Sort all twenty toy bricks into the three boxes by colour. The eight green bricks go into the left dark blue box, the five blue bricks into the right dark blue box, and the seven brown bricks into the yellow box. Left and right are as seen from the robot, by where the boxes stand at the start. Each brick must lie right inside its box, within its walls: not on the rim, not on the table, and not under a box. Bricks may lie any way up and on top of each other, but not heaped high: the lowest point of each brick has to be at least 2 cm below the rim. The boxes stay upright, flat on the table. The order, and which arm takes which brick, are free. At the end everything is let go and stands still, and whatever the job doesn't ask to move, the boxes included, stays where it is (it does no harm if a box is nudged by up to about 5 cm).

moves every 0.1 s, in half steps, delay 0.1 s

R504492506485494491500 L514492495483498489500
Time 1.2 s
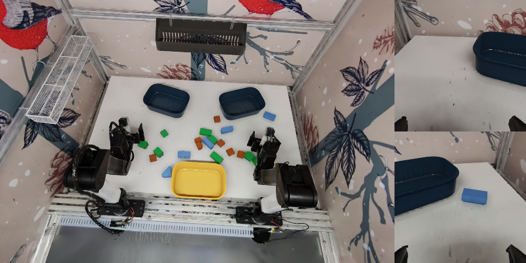C561 R592723367524527593597498476091 L428720379497525597600502502091

R509482513471488482500 L527484490468496480500
R516472531460480473465 L565474479456492471462
R525478540454474469465 L588484472448488468462
R525514538444470468480 L615528450432482469480
R522538532436466469500 L618560433422476472500
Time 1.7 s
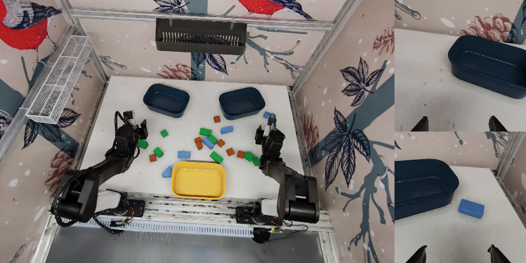C561 R595715374521536591597484484057 L443711378506537593599488499054

R518546531436462471500 L617560425422468476500
R520540533438458472500 L611548428426462479500
R520532533442456474500 L607540430431458483500
R520528533446454476500 L607532430433458485500
R518528529448450478500 L605528430435456487500
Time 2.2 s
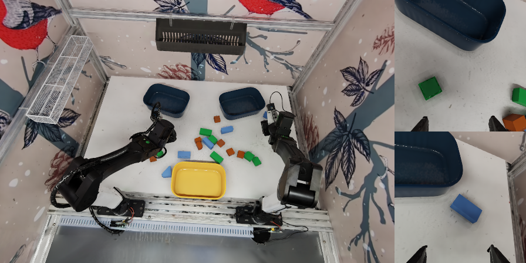C561 R603717386512563577592465515056 L480716367511574566595472515054

R518528525449448482500 L607524428435456489500
R518528525449446484500 L611524426433458491500
R516526523449446486500 L615524420431460491500
R513526519451444489500 L614524418431462493500
R513528513451442491500 L612524414430464497500
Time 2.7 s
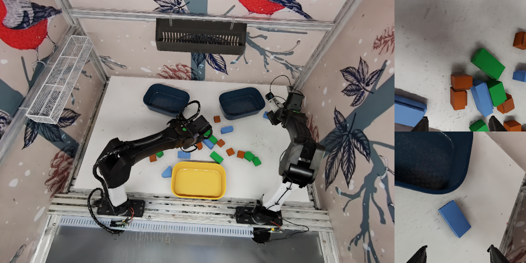C561 R609718397502578563580461545056 L508718359511590542587471539054

R513538509452442495500 L600532417428464499500
R512548505452440497500 L588540417426464503500
R501560492450438502500 L549550426424464507500
R494564476450438504500 L517552435425466511500
R483550459458454507500 L484538443441476514500
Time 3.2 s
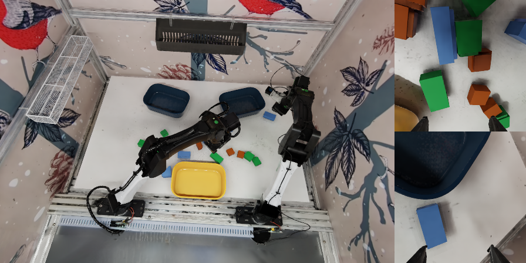C561 R617722409491590543554469578056 L537724350517598507575483564054

R478534447469470508500 L469520454459484515500
R476520444475482510500 L460508467473488516500
R483510459485490509500 L468500476483492513500
R488506469489494509500 L475500482487494511500
R490504475491496509500 L475506486489494511500
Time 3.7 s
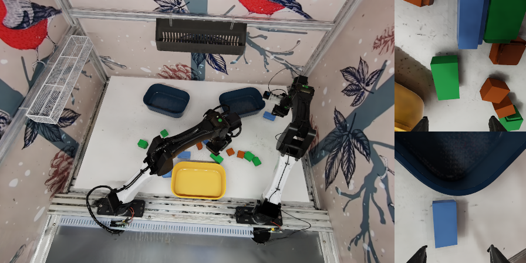C561 R615726406485594532545478587056 L535725346515599494571494570054

R492504478492498507500 L477510488491496511500
R495502484494498504500 L481510491493496509500
R495500492 L488510495496498506500
R498500496 L492506497
L496504498
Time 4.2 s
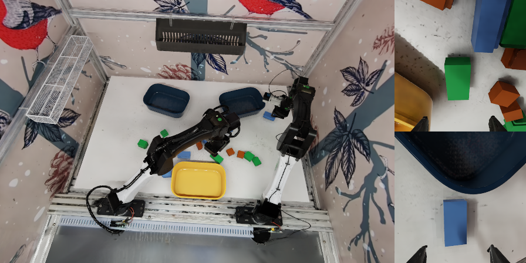C561 R614727403482594528544482588056 L533726344511599491570499572054

L498504498
hold
hold
hold
hold
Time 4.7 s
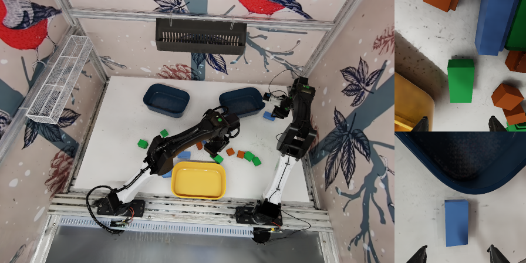C561 R614727403482594528544482588056 L532727344510599490570501572054

L502496502
L502496502
L504494502
L504492502
L504492502
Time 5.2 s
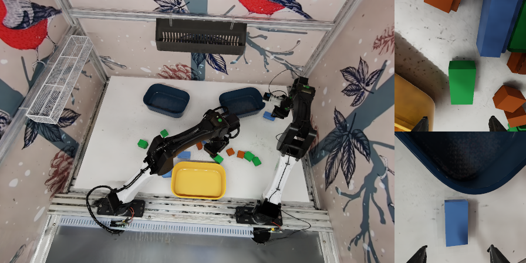C561 R614726403482594528544482588056 L532727344509599490570501572054

L504492502
L502492502
L502492502
L502492502
R492516507500500498500 L501508508500500500500
R485528515502500496500 L499524512498500502500
R483560517502500496500 L499558514
R487588517502500494500 L499592514
R489580517504500494500 L497602508496502506500
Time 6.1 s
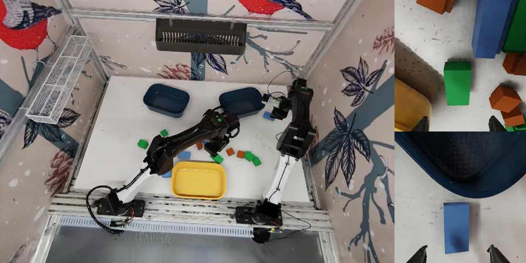C561 R613732403482594527544483588056 L532730345510599490569500572054

R497556520508500493500 L503584508
R502526522510502493500 L509552509
R503512516508502493500 L502542506
R501508508504502496500 L494538500
R498506504 L492534499496502506500
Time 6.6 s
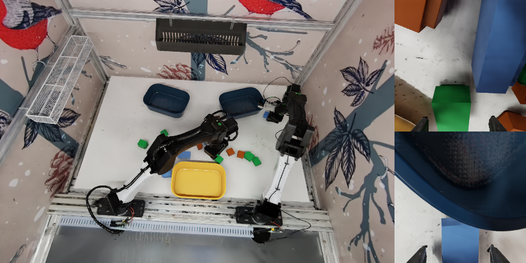C561 R613741405483594530543480588056 L533738346511599491569499572054

R498506500 L490534497496502506500
R496506500500502498492 L488534497496502506494
R496504498500502498492 L490532497496502506494
R496498500500500498495 L494522500
R498494502 L498510502
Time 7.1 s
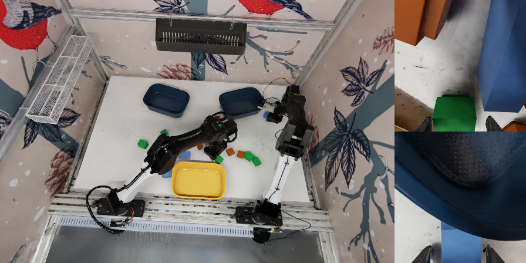C561 R613743405484594529544481588049 L532742346508599489570502572048

R498490504
R498490504 L500494500
R498490504502500498460 L500494500500500500460
R498492502502500500460 L500494500500500500460
R500492502502500500468 L500494500500500500469
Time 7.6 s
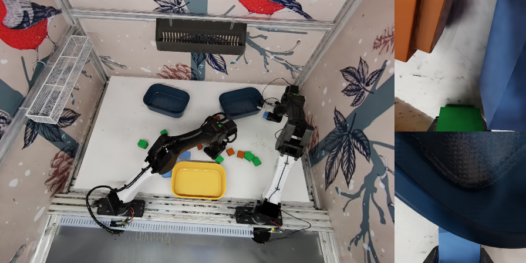C561 R612743405484594529543480588033 L532743346508599489570503571031

R504490502502500500467 L500494500500500500469
R504492502502500500467 L500494500500500500469
R504492502 L500494500
R502492502 L500494500
R506470500 L502470496
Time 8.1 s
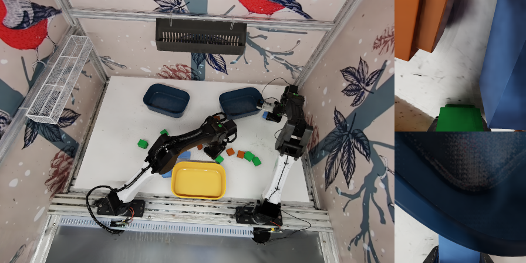C561 R612743405484594529543480588033 L532743346508599489570503571031

R510450499 L501446492
R506424500502502500490 L498406496504506498490
R504410496502506502490 L488380499508512499490
R494400494502522506490 L461368517514520499490
R486394497505536510490 L434370533520528503490
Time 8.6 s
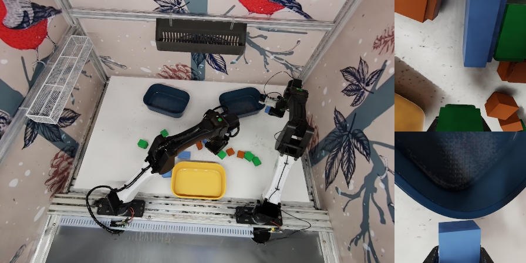C561 R613729408486593533545476586033 L534724348514599493573494569031

R471400512507548514490 L398402561521532509490
R460408527507552516490 L380406589525534508490
R439430548509554519490 L374418609528536504490
R426454561510554521490 L374434615532540502490
R423498570508556524490 L378454613532544502490
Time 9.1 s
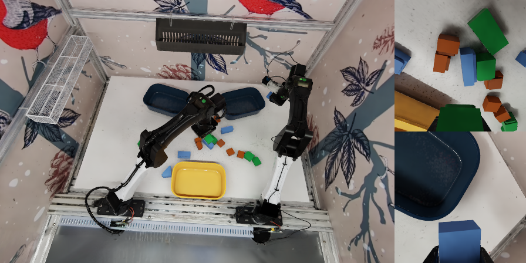C561 R606707414490588547566470569033 L515713363509600499582493557031

R426534580506558526490 L388470616534546502490
R439572577504558528490 L397476624538546499490
R456580579508558527490 L401476627540546501490
R477580566510558527490 L399472628540546501490
R490562559514558527490 L399464632542548501490
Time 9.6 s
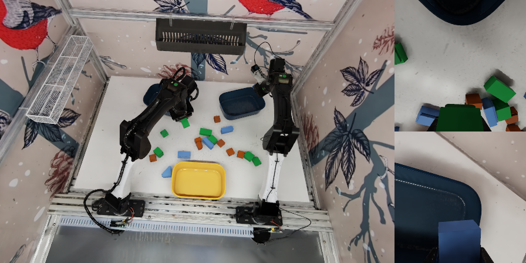C561 R587710425493584554588480542033 L488713387508599510593489535031

R503538546515544519490 L397466630542546503490
R511500537517530509490 L397466630542546505490
R510476533518516503490 L401468633543546507490
R508472526516510501490 L406474637541546509490
R508476522514506499490 L417502628539546511490
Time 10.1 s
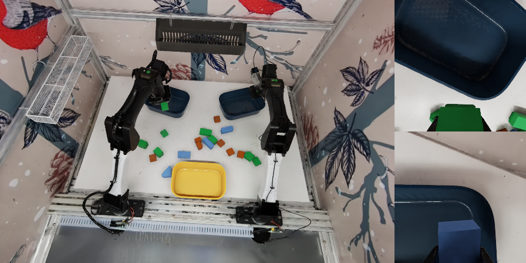C561 R588718428497584555596487526033 L466708408510596526598486514031

R505478520512504499490 L424524614537546511490
R505480516510502499490 L450532584531546514490
R503486510506500500490 L473524574533544514490
R500490506 L498506558529534508490
R500492504 L513494543524524504490
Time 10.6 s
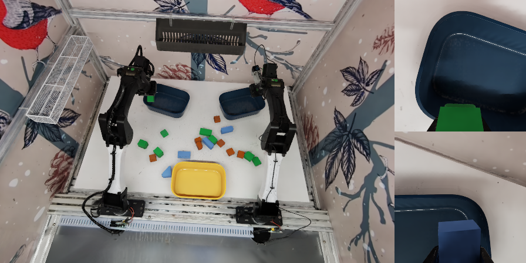C561 R588716430498581558596486523033 L449714422509593535599494491031

R500492502 L517480537522514498490
R500494502 L516482529518508499490
L514484525516506497490
L516484521514504497490
R500504498 L511482519512504497490
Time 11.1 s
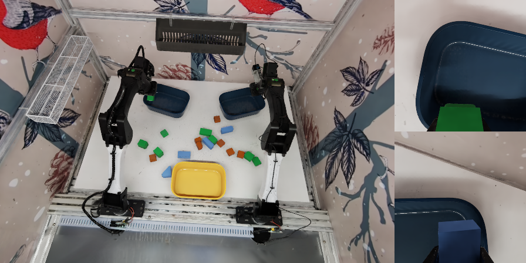C561 R588715431498580560596485523033 L450715425510591539599496484031

R498508496 L509478515512502497490
R500508496 L509480511510502497490
R498506496 L507484508506500498490
R500508496 L504484502
R498508498 L500484500
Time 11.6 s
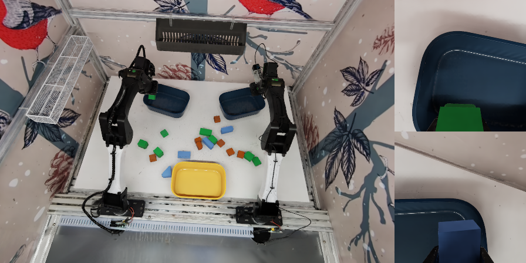C561 R588714431498580560596485523033 L451715427512590542598495482031

R500506498 L498484500
R500506496 L498484500
R500506498 L498486498
R498506498 L498490498
R498506498 L498494496
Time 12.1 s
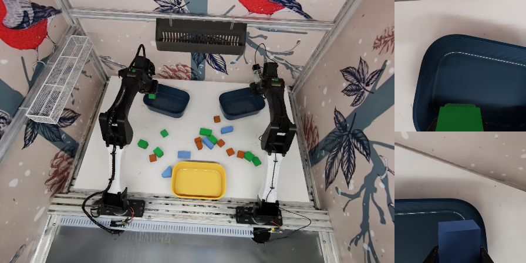C561 R588714431498580560596485523033 L451714428512589544598495482031

R500506498 L498496496
R500506498
R500506498
R498506498
R500504498
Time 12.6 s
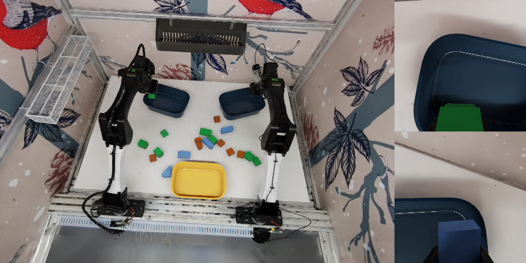C561 R588715431498580560596485523033 L451713427512589543598495482031

R500504498
R500504498
R498504498
R500516500 L504512500
R500526500496500500490 L506524502496500502490
R500554504496500500490 L506560504
R501574510498500500490 L506596506492500503490
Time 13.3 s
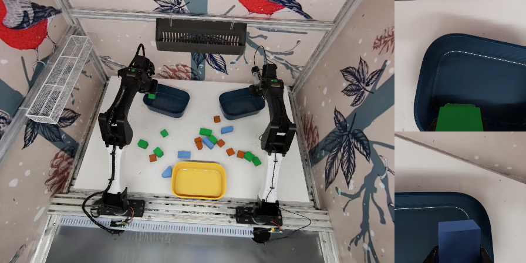C561 R588718430498582557596486523033 L451713427513589543598495483031

R501598512 L506622506490500503490
R501598516498500500490 L507622510492500503490
R502572524 L507602516
R502560526506500500490 L507594516
R501558518 L505582510
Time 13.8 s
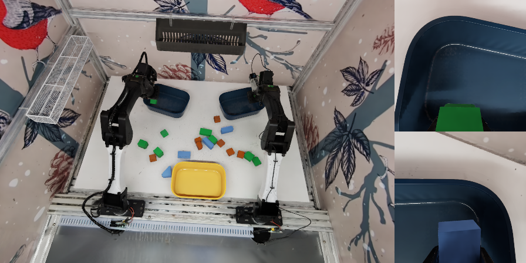C561 R588729429498583555596487524033 L452725427512590541598494483031

R501554512 L502576506494500502490
R501546510 L502572502492500503490
R501544508 L502570498490500505490
R500546506498500500514 L502570496490500505514
R500546504496500500512 L502572494488500505512
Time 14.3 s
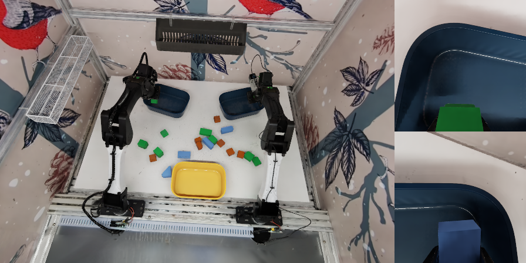C561 R588731431498582557596486524033 L453726429513589544598494482031

R500542504496500500511 L502566494490500503511
R500528502 L500548494492500503500
R500510502 L496522498
R500492504 L498496504
R500458502 L494460504
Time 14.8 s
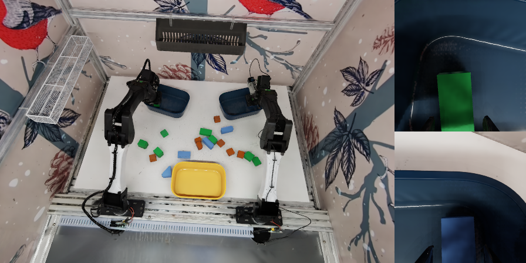C561 R588738431498583555596487524045 L453736427512592538598494482042

R500428500 L492434503
R497390484498494494500 L493400490500502502500
R492364467491488491500 L494380478498506504500
R479388409479476483511 L499402426489514511525
R466414360470468478511 L503426379479522518525
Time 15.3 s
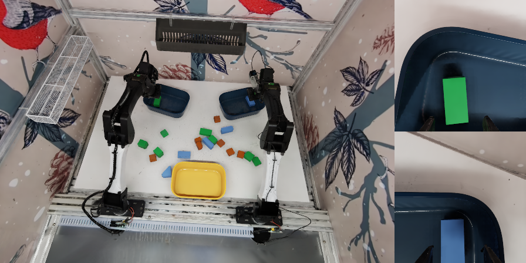C561 R588721431498582557595484528049 L453722429512590541598495481053

R455456315460460475507 L510452335473530520513
R450456309466454472500 L515446322479534520500
R453458317474452474500 L515450322485536517500
R457466319476452474500 L514458329487536517500
R459476318474452476500 L512472333487536517500
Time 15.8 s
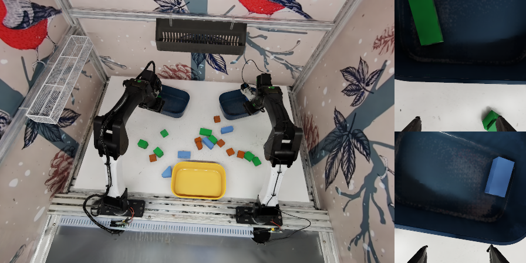C561 R578718396497594534581482557055 L457718395508597523593501464067

R461482318472450478500 L512484333485536515500
R461492314470450480500 L510494329483534515500
R462500310469450482500 L508498329481534513500
R467522322469450484500 L505518345481534513500
R472542336467450486500 L502538361479534512500
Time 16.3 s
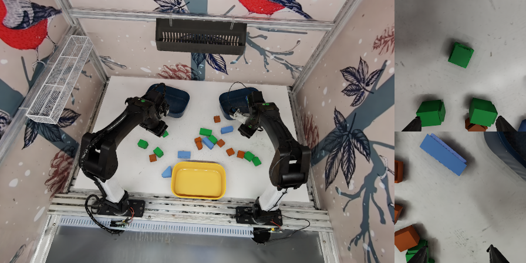C561 R568719363497598518556487582055 L462719363504599511582503443067

R486554383465450488500 L495550404477534512500
R496556420465450488500 L494550442477534510500
R505530458475464492500 L494526476486524505500
R508520465479476493500 L495518482490516503500
R508510469486488495500 L493508482490510503500
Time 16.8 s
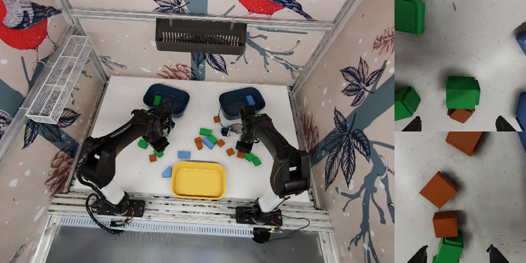C561 R565727351498600505533496594055 L463727353500600502572502431067

R508504469488492497500 L493502480492506503500
R508504469488496497500 L493502480492506503500
R508504469488498497500 L491502481492504503500
R506502471488498497500 L491502483492504503500
R506500477490500497500 L493500486494502502500
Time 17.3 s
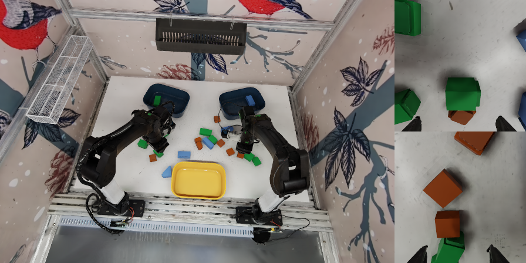C561 R565728350499600502530498595055 L462728352499600501570501429067

R505500486494500496500 L495498488
R503500492 L497498492
R502500498 L498498496
R502500500 L500498498
hold
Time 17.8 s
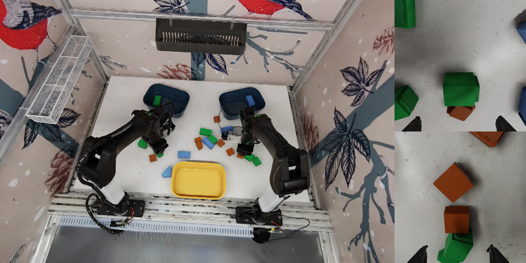C561 R566728348500600499530501595055 L462728351498600499570501428067

hold
hold
R498512498 L502512500
R498526496 L504526498
R498554498 L504554500
R498574506 L506574506
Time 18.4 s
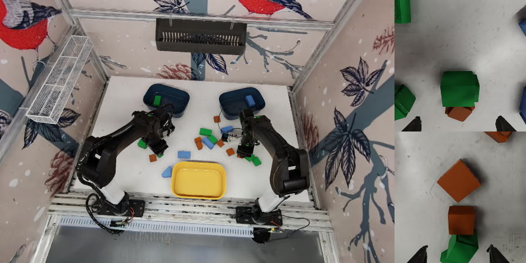C561 R567731345501600497530503595055 L461731349497600498570500428067

R497572514506502502500 L509572511
R496560522508502501500 L511564515
R494532529510502503500 L513536519506498496500
R495526514 L513518519508498495500
R495510516504502504500 L511508515506498496500
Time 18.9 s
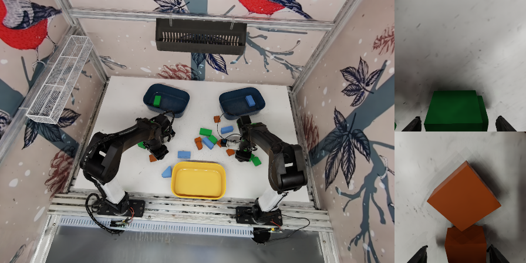C561 R567741345501600497530502595055 L461741349498600498570500428067

R495504514506502504500 L507508510
R497504512 L504508506
R497504510502502502492 L504506506500498498492
R497504508502502502492 L504506504500498500492
R496502504500500502495 L504504504
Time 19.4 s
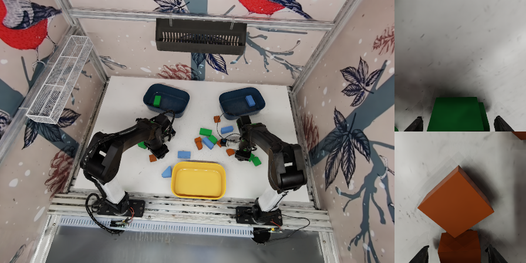C561 R566742346501600499530501595048 L462742350498600499570500428059

R496500504 L502502504
L502498504
L502498502
R498498502500500500460 L502498502500500500460
R500498502500500500460 L502498502500500500460
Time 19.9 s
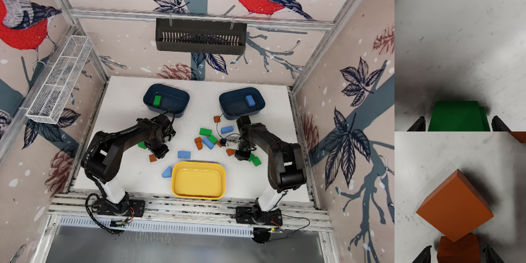C561 R566742346500600499530501595030 L462742350498600499570500429042

R500498502502500500470 L502498502500500500460
R500498504502502500470 L502498502502500500460
R500498502502500500470 L502498502502500500460
hold
L500498504
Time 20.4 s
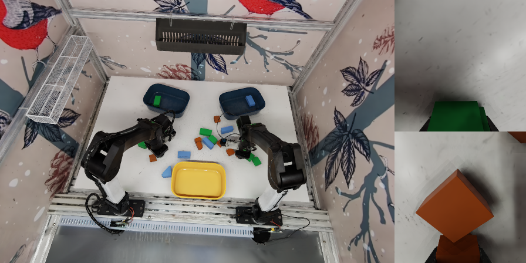C561 R566742346500600499530501595030 L462742350498600499570500429042

R500478502 L498476502
R500456500 L498454502
R492416497502498502490 L501410510506496498490
R485380491502496504490 L501372516512492495490
R454364473502492506490 L507354548520486493490
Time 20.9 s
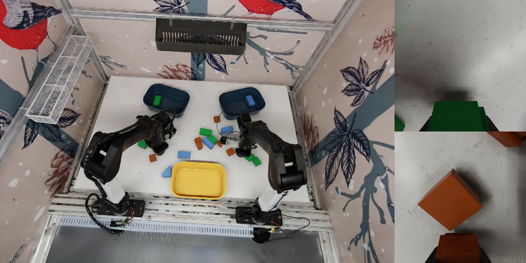C561 R565734348500600501530499595030 L464734353500600501571501430042

R424368451500490506490 L509356572524482492490
R391402428494488506490 L515396603524478492490
R374432417492490505490 L515434625522476494490
R366460419494494506490 L518478643518476495490
R364472426498498506490 L521496653520476495490
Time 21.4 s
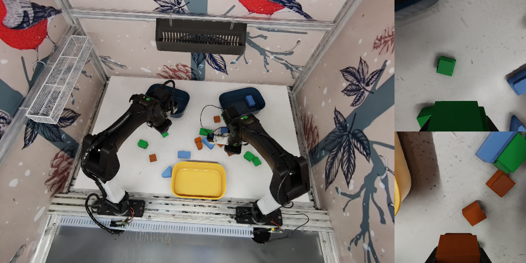C561 R542716340495600503517497599030 L471711375508598519579506439042

R363478436501502508490 L523496659524476492490
R358482444503504508490 L528486668529476488490
R356490448503504508490 L531480674533476486490
R354496450502502506490 L531480676533476484490
R367502457504502506490 L526494665533478484490
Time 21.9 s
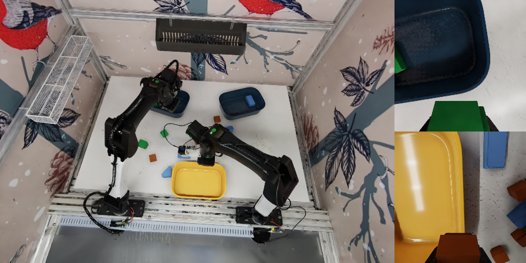C561 R512714326491600503509497600030 L480711408513593535587507450042

R377506465507502508490 L521508649533478484490
R412512478509502507490 L508522606527478484490
R437514490511500507490 L504520584529478482490
R464506505511500507490 L498502558525482486490
R479500512508502505490 L497480546523486490490
